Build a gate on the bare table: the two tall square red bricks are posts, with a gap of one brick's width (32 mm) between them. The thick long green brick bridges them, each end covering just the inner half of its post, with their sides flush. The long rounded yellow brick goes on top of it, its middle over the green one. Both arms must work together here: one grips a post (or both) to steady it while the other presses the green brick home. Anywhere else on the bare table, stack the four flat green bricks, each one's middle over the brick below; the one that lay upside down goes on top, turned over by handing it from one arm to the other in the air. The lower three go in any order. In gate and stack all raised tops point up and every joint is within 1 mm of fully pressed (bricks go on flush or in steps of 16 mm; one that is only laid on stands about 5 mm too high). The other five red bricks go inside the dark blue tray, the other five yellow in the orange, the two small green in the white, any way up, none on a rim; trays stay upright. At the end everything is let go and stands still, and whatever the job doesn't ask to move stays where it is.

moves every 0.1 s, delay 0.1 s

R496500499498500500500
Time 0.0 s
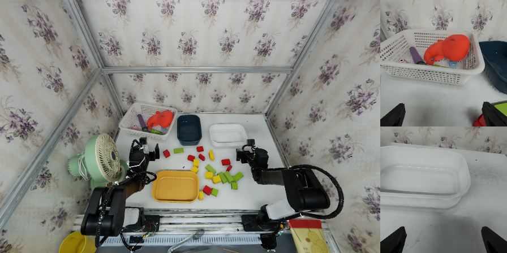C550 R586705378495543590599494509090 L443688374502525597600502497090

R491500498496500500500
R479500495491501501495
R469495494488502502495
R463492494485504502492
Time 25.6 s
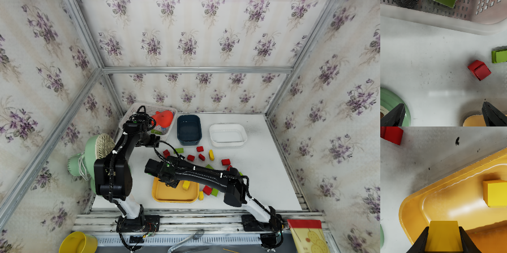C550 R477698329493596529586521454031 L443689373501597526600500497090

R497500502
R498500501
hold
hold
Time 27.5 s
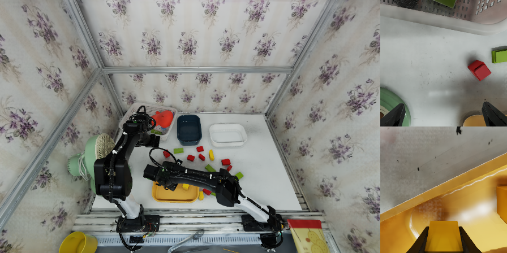C550 R475713330499596528587515453031 L443689373501597526600500497090

R503513499
R503514499
R503514499
R504513499
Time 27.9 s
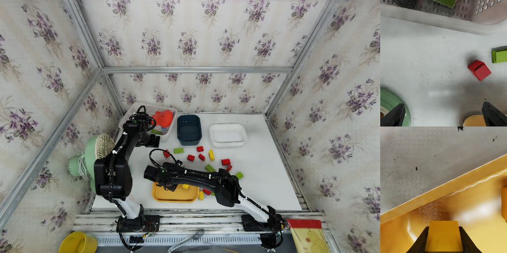C550 R475715330498596528587515453031 L443689373501597526600500497090

R504510499
R504507499
R503505499
R504505499
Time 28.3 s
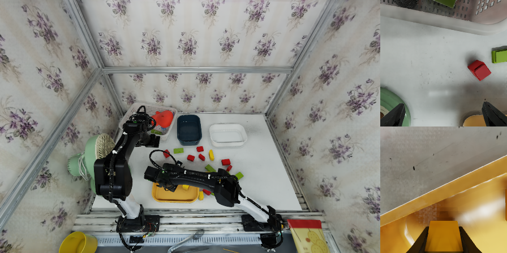C550 R475716330498596529587515453031 L443689373501597526600500497090

R504505499
R504505499
R503503499
R502502499
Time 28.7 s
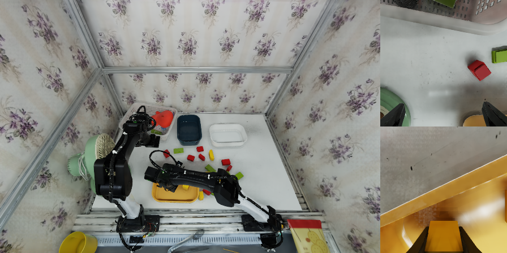C550 R475717330499596528587514453031 L443689373501597526600500497090

hold
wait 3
R501500500499500500514
R500500500499500500512
R500500500499500500511
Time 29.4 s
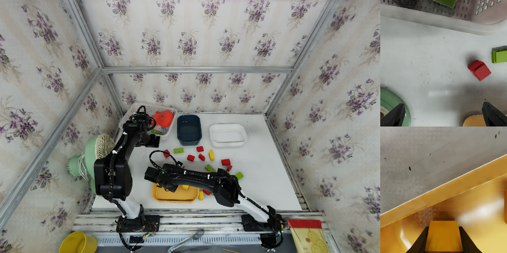C550 R475718330500596528587514453042 L443689373501597526600500497090

hold
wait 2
R500495499
R500492498
R501482498
